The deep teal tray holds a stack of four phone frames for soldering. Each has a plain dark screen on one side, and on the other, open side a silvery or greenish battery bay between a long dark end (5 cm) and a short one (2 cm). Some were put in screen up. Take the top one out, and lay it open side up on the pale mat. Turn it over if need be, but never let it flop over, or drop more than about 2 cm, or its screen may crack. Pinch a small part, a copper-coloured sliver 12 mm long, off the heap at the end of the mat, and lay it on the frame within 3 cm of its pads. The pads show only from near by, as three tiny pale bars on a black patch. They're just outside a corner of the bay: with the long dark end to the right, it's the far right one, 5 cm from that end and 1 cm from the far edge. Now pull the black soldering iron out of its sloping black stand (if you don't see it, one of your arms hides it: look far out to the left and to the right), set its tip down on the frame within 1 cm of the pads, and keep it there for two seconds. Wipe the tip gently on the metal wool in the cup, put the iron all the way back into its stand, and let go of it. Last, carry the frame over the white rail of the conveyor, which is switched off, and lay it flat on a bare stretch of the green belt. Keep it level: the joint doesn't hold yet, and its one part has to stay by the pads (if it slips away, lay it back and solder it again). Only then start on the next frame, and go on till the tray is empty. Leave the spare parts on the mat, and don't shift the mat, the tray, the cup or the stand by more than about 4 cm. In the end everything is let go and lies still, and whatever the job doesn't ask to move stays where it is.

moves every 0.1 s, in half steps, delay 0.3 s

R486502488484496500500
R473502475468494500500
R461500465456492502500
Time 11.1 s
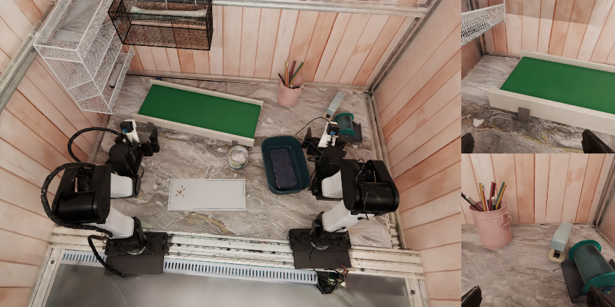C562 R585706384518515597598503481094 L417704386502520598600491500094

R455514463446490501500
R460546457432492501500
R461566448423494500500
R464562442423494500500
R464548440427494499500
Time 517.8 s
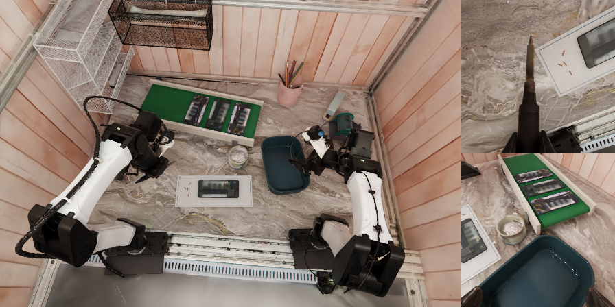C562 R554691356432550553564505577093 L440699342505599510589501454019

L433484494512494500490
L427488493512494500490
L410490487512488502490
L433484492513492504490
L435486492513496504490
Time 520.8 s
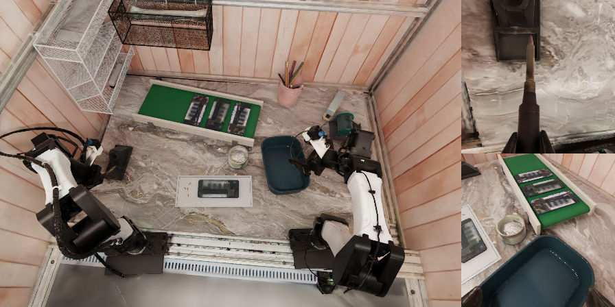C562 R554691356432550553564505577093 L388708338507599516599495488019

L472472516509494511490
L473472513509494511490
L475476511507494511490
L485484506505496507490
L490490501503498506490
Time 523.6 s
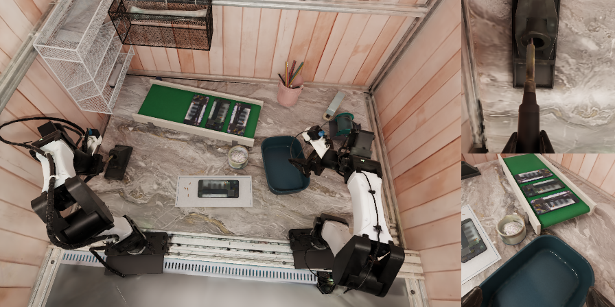C562 R554691356432550553564505577093 L385709349501598521600500493019

L506522515
L506520515
L506520515
L506520515
L506520515
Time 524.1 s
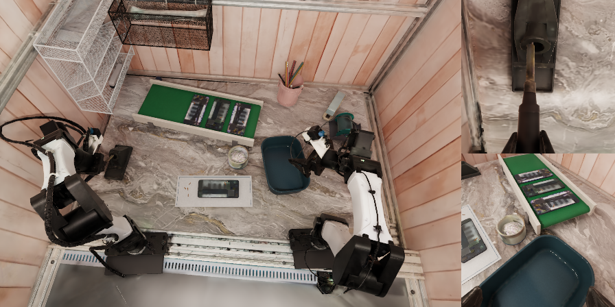C562 R554691356432550553564505577093 L385710350501598520600500493019

L506520515
L506520515
L506520515
L506520515
L506520515
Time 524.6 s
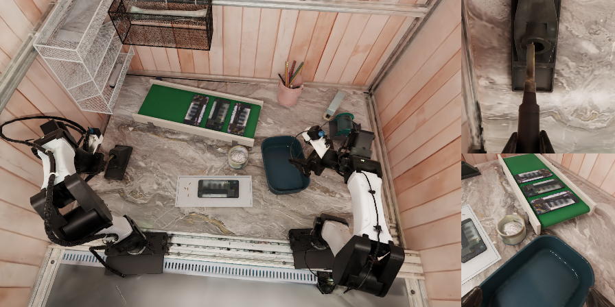C562 R554691356432550553564505577093 L385710350501598520600500494019

L506520515
L504520516
L504520516
L504520516
L505514507500504496490
L506510499500504496490
L505504493
L505498489
L506496487
L510494485
L510494487
L510494487
L512494486
L512494486
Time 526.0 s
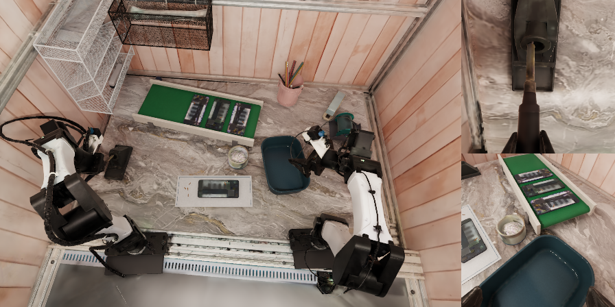C562 R554691356432550553564505577093 L385710350501598519600500493019

L511494489
L511496489
L511496491
L509498493
L507500495
L504502498
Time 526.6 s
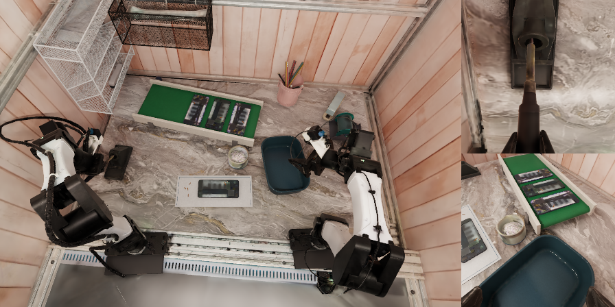C562 R554691356432550553564505577093 L386709349502598519600500492019

hold
hold
hold
hold
hold
